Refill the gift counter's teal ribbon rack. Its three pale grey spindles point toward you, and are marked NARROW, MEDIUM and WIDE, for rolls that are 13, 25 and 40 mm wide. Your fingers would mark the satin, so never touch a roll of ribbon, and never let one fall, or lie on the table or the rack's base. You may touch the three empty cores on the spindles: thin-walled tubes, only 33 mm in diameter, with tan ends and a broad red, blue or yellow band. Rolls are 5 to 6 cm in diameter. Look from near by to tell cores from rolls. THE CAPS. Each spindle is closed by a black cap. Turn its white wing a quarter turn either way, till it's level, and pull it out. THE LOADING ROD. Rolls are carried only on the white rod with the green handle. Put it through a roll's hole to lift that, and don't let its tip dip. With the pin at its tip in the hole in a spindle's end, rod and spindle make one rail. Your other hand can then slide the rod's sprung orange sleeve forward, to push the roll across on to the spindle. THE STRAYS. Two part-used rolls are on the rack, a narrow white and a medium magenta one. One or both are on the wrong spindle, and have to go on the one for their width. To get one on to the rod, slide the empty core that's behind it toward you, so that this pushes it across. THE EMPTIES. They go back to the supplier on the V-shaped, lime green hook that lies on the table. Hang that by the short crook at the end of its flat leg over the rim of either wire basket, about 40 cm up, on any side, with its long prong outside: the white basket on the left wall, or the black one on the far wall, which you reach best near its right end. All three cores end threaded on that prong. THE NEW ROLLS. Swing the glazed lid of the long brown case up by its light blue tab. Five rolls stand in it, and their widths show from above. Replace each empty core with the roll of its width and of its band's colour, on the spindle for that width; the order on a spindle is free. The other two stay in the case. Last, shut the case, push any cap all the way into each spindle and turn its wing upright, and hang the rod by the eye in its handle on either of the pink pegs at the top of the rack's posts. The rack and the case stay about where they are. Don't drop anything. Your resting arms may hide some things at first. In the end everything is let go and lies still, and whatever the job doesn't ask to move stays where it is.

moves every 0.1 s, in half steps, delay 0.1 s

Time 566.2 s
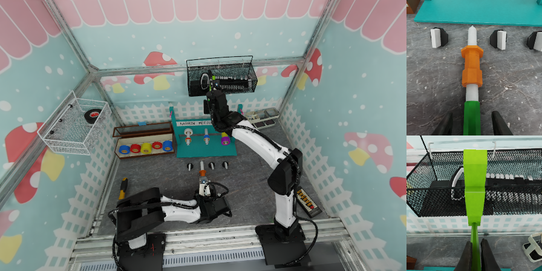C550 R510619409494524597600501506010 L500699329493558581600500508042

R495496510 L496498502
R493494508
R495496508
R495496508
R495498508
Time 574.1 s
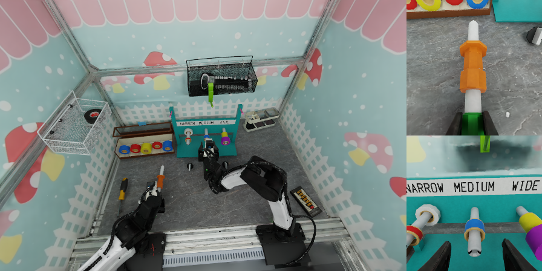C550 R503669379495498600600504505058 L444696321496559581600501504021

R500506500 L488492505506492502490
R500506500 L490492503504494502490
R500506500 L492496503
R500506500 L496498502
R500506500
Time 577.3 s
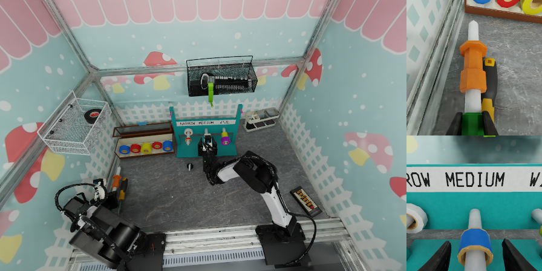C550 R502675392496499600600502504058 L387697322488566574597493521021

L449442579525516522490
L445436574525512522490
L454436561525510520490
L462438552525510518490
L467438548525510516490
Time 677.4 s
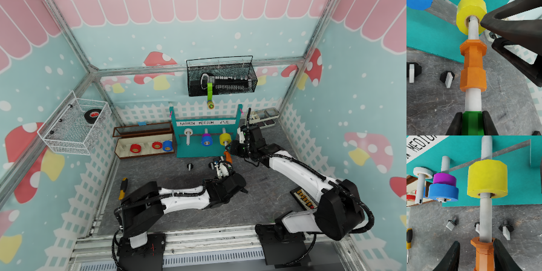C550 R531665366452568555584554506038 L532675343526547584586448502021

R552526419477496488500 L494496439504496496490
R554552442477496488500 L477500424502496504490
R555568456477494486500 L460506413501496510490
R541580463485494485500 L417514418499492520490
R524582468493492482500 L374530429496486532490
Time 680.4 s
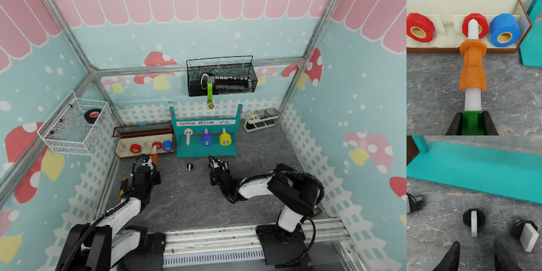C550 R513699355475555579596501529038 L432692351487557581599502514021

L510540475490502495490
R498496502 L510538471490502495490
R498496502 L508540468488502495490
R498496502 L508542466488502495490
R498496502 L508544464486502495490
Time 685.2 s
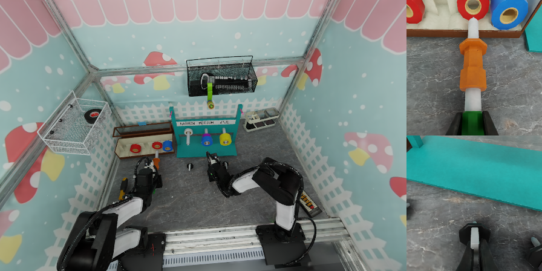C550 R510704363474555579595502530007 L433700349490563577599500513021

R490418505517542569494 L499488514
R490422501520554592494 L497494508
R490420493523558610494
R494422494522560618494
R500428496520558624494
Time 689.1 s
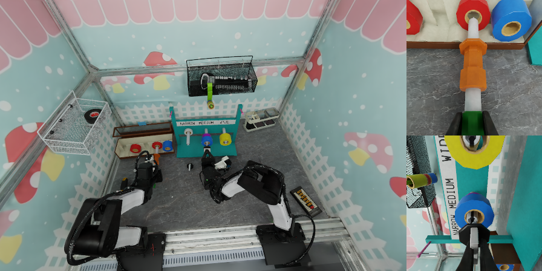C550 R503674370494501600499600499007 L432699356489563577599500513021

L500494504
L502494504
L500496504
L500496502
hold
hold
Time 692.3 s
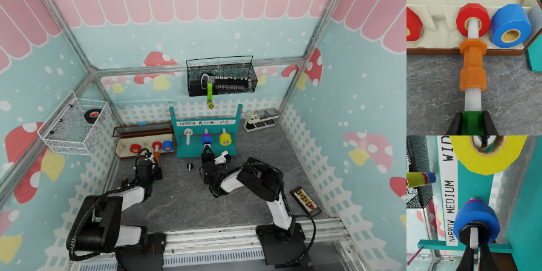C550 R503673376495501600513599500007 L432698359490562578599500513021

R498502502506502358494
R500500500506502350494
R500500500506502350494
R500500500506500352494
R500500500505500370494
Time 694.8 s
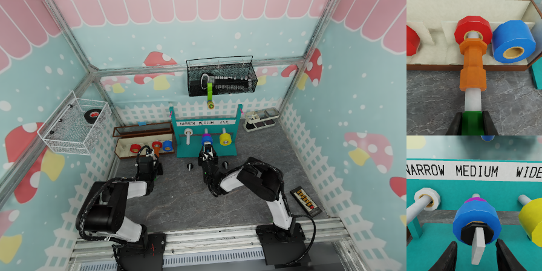C550 R503675377495502600600500505044 L431698366488556582599501514021

R504494498 L504462448512500503490
R504496498 L504470434508498503490
L518470417504500498490
L526474406500498494490
L541480405497498488490
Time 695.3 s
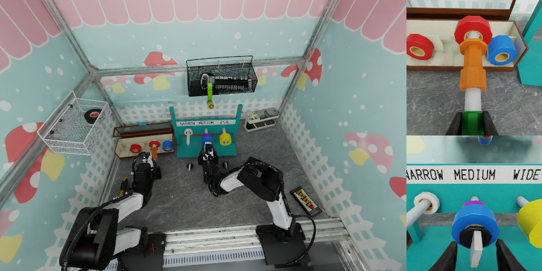C550 R503674377496501600600501504044 L433688357488547587599500513021

L548492407493496483490
R503498478 L556504408489496479490
R505490460500502502500 L558512408487494479490
R498494448496498502500 L560514414488494477490
R490500445494494504500 L557512424490492475490
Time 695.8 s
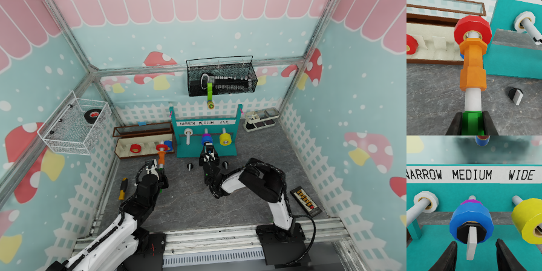C550 R504673374496501600600501504044 L449678342501543590599487506021

R483506451480482507500 L556506436492490473490
R479510452468472506500 L558494446498490472490
R473502452453466511500 L557482462502490470490
R465502450445460512500 L552478473504490468490
R464516445435462512500 L545482485504492468490
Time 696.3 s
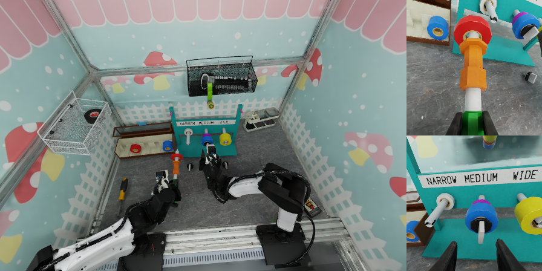C550 R502666365484510598598512515044 L468678329516545588596471498021

R460526445429462509500 L545484493504494468490
R460526441421468511500 L546488503504496466490
R464524435415472510500 L549490509504498464490
R470520434409482510500 L541492513502500470490
R475518430403486507500 L535496514498502476490
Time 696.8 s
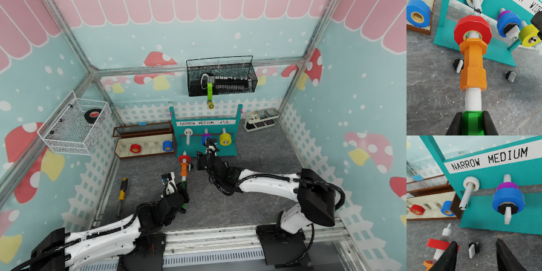C550 R495659356462540583591534525044 L477678327523543587590456498021

R478516434407492506500 L523494520493502483490
R484518443412498502500 L514490525489502489490
R480542463428498497500 L508478531489502491490
R473564478440498494500 L506474528491502491490
R472590498459498491500 L505486520492502495490
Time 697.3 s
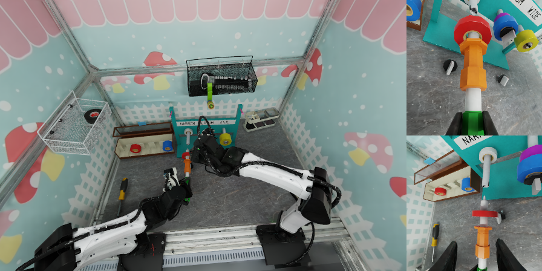C550 R488650350452565559584553510044 L481676332526544586586448501021

R467592516473498490500 L501498514492502501490
R471580520482498493500 L499504508494504504490
R473562520488500495500 L498502504496502502490
R477536514494500500500
R481520511
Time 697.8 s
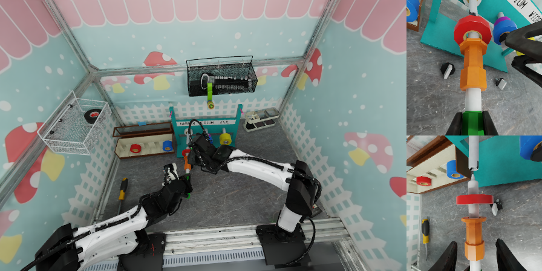C550 R485663351455574550587550503044 L481675335527547584585447502021

R485516509
R487518507
R489518507
R490520505494498498500
R492518505
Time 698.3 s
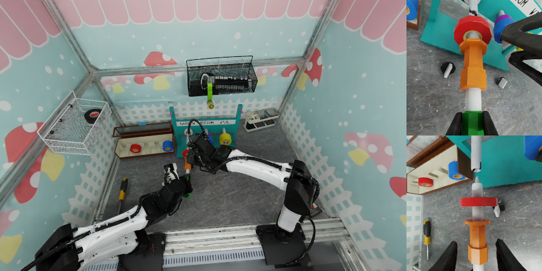C550 R483664352454574550586551503044 L481676335527547584585448502021

R496512502
R498504500
hold
hold
R502504498
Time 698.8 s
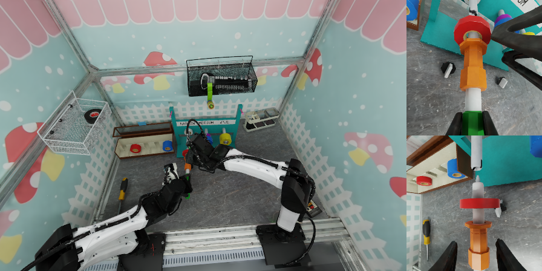C550 R482665353454575548586551503044 L481676335527548584585448502021

R504504498
R504506498
R504504498
R502504500
hold
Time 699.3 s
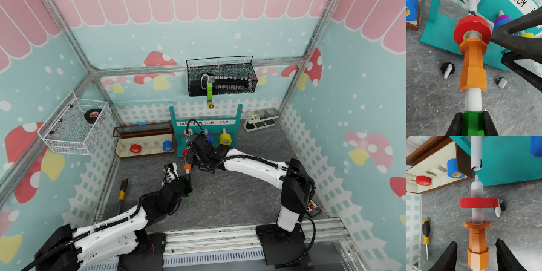C550 R482665353454575548586551503044 L481675335527547584585448502021

hold
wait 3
L502500502
L502498506500502500490
L501498508
L501500510
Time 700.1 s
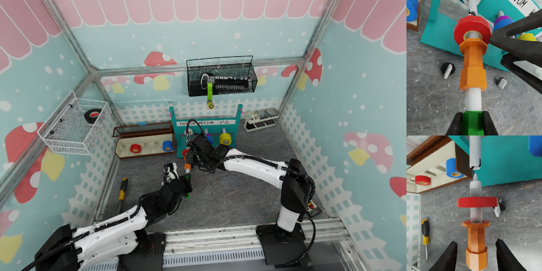C550 R482665353455575548586550502044 L481675336527547584585448502021

L503502510
L503504510498502500490
L505502508
L508500505
L508502501
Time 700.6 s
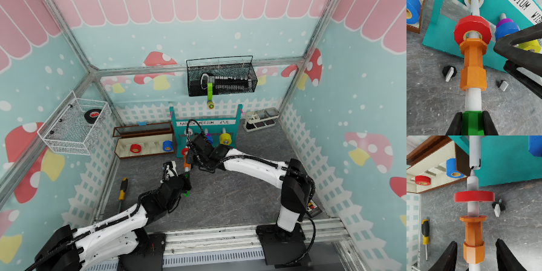C550 R482665353455575548586550502044 L480675337527548584585448503021

L506504500
L506504500
L504504500
hold
hold
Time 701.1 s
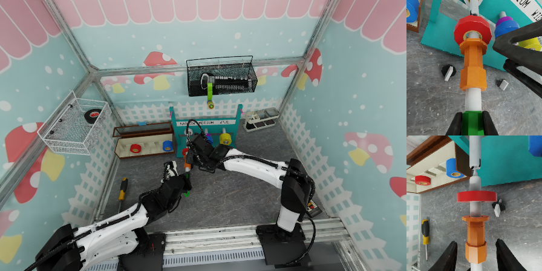C550 R482665353455575548586550502044 L480675337527549583585448503021

hold
hold
hold
hold
hold
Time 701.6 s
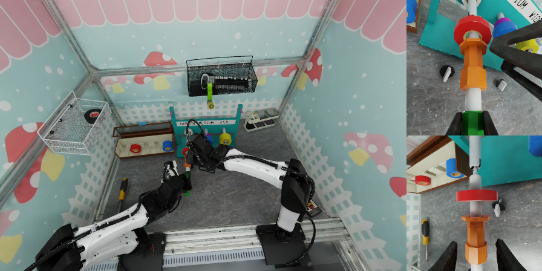C550 R482665353455575548586550502044 L481675337528548583585447502021

hold
R491510507 L500502504
R483522515502500500500 L501502508
R476532524 L499502512
R472530528 L499498514
R472520528504500506500 L499494512
R474512524504500506500 L499494508
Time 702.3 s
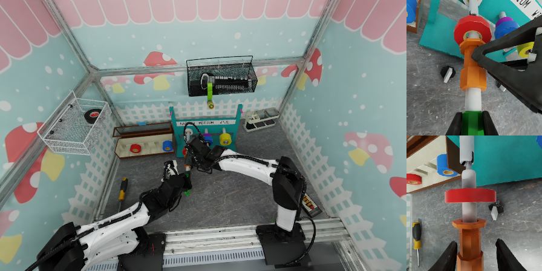C550 R481673355458578547588547501044 L480676339527548583585448502021

R479496517505500508500 L502496504
R483490511504500506500 L502496502
R487484507504500506500 L502496502
R488484505504500506500 L500496502
R490486505504500506500 L500496502
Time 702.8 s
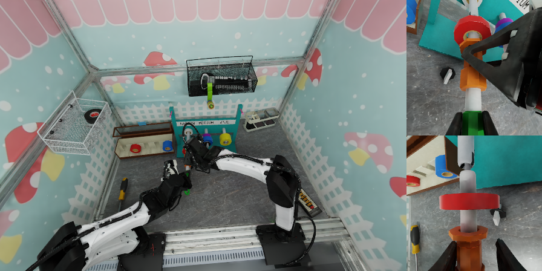C550 R479676357457577547588548502044 L480675339528548583585448502021

R490486505504500506500
R492488503
R494490504
R496492502
R498496500
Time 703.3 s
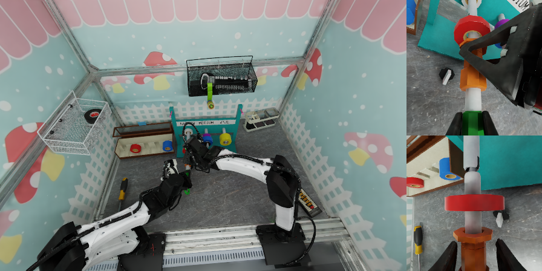C550 R478675358456576548587550502044 L481675340528548583585447502021

hold
hold
hold
R500500502498500498485 L500500502
R499500508498498498485 L500498506
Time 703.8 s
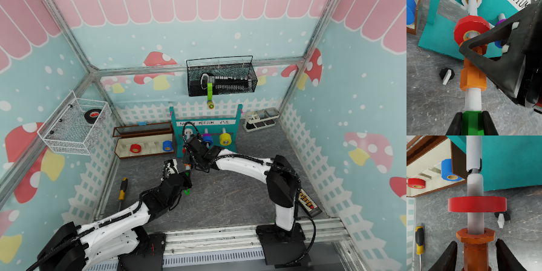C550 R478674358455575549586550502041 L480675340528548583585447502021

R501500516498498498492 L499498510
R500504524 L501498510
R499502538 L501498508
R499502550 L502498504
R500504558
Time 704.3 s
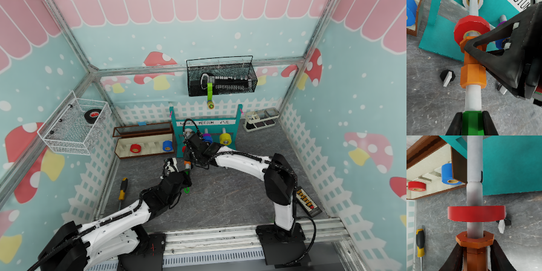C550 R477674362455575548586550502030 L480675341527548583585448503021

R500504562
R498504560
R498504560
R499504548
R499504538502500500500
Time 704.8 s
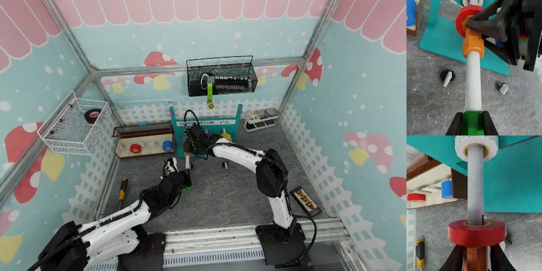C550 R477673373455575548586550502030 L480675341527548583585448503021

R501504520
R499504512
R499506512
R499504512
R499504512
R499504510
R499504508
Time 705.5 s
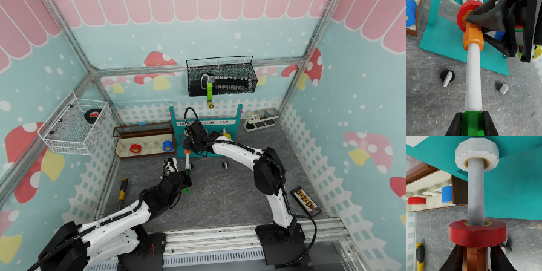C550 R477673377455575548586550502030 L480675341527549583585448503021

R500504506
R502502506
R502500504
R504498504
R504498504
R504500504
R504498504
R504498504
R504500502
R504500504
R502500502
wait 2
R503488480502502502540
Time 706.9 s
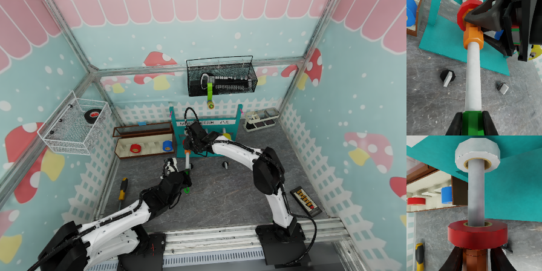C550 R476674378454575548586551503030 L480675341527549583585448503021

R505476458504504504540
R505476424502504504532
R503466394500500506512
R500448382500496506506
R504446386498496506500
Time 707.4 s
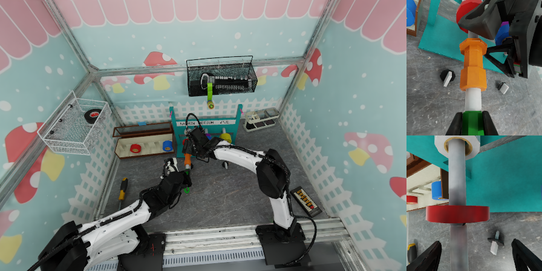C550 R480677373458576550588548500079 L480675341527549583585448502021

R516440405 L501498488504498498490
R526440414496498502500 L498498474506496496490
R523442427504486500500 L497502458506496498490
R519448433512476499500 L494506447504496498490
R512458447530456496500 L492506447500498500490
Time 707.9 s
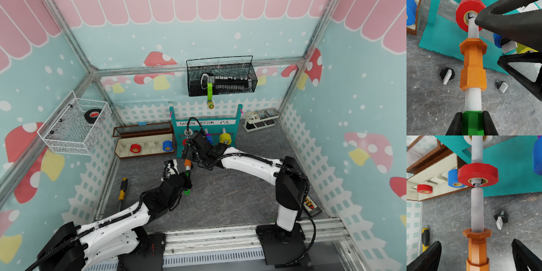C550 R481667359454572552585552503080 L481675339527548584585448502021

R501460460546438495500 L487514451494498502490
R494458466556426496500 L477532454481498511490
R486452469562418500500 L473542454473502516490
R486450471566416502500 L473538458461510517490
R484450469568414503500 L481522459453518513490
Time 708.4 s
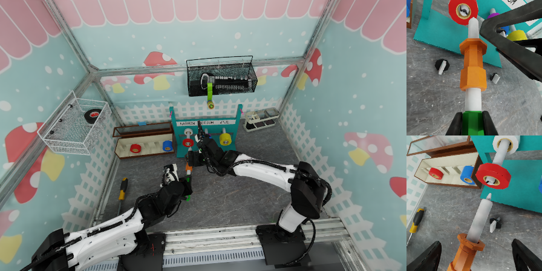C550 R485664355441560553580541544080 L482673331532548581584446499021

R482454465570410503500 L482508467445526510490
R481456461570408505500 L482510469437530510490
R483464457568408505500 L482516475431536513490
R483470453568408503500 L486524473427540513490
R483478449568406503500 L486524475425542511490
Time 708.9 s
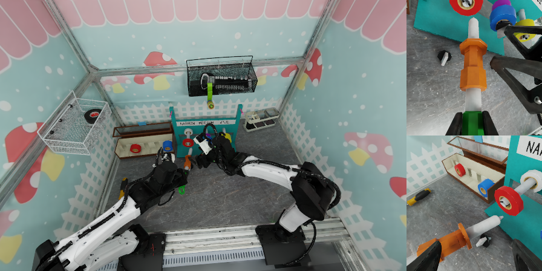C550 R487663357421544542552514584080 L479666335539567563585447504021

R486490447568406501500 L488516477427542509490
R488512445564406498500 L489512479433538506490
R490528443560406496500 L491512479438534504490
R492530443558406496500 L492514469446528502490
R494522445558406498500 L492514463450522503490
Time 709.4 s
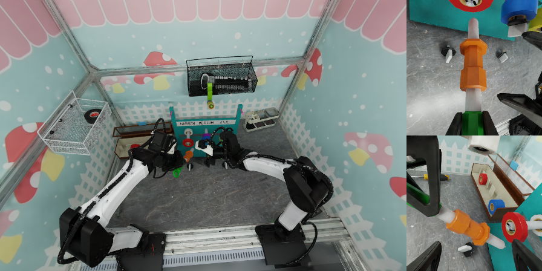C550 R489664357408534518509475596080 L476663346543583534588452506021

R496518446554412500500 L495514456458516501490
R500524444546416499500 L497514454462512501490
R500522446528432500500 L500516448466510500490
R499516450512448499500 L500516444470508500490
R500510448498464500500 L500516442472506500490
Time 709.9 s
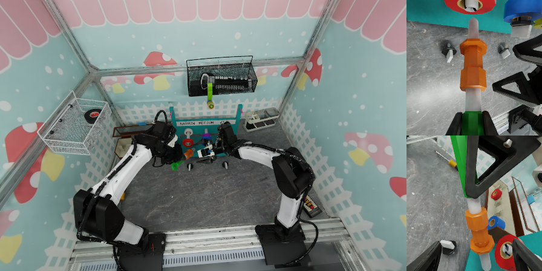C550 R488668358407535493472441576080 L475663350544587524589454505021

R500504448490474501500 L500516442472504500490
R499502450486480501500 L500514446474502500490
R499500454484482501500 L500514446474502498490
R499500456482484501500 L499514450476502500490
R499500456480484501500 L499512458480502501490
